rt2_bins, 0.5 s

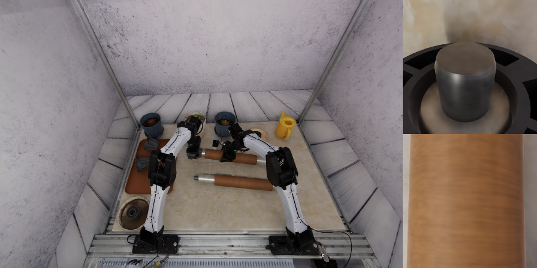R 447 -20 46, 5 56 -83, 99 -12 -2, 60. L 462 127 78, 12 -14 -98, 98 -11 14, 79. Camera -123 50 924, 65 5 -76, 1 -100 -5

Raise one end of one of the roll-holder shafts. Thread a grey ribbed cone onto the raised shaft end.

0 129 128 122 123 128 129 198 128 128 121 123 129 128 72
